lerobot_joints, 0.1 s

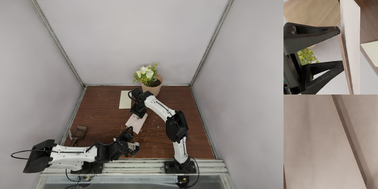R joints 36 115 103 -64 -15 67, 317 -10 133, -3 32 -95, -46 -85 -27, 55. L joints -80 71 32 6 -55 91, 190 30 170, 89 -33 -33, -10 55 -83, 61. Camera -107 -60 903, 63 0 -77, 0 -100 -1
{"right_j1.pos": 36.3, "right_j2.pos": 115.0, "right_j3.pos": 102.8, "right_j4.pos": -63.8, "right_j5.pos": -15.1, "right_j6.pos": 66.7, "right_grip.pos": 60, "left_j1.pos": -79.8, "left_j2.pos": 70.7, "left_j3.pos": 31.7, "left_j4.pos": 5.7, "left_j5.pos": -54.7, "left_j6.pos": 91.0, "left_grip.pos": 66}

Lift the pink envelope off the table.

{"right_j1.pos": 36.8, "right_j2.pos": 112.6, "right_j3.pos": 104.3, "right_j4.pos": -63.1, "right_j5.pos": -16.2, "right_j6.pos": 68.4, "right_grip.pos": 55, "left_j1.pos": -77.3, "left_j2.pos": 72.4, "left_j3.pos": 30.9, "left_j4.pos": 12.3, "left_j5.pos": -51.5, "left_j6.pos": 95.1, "left_grip.pos": 68}
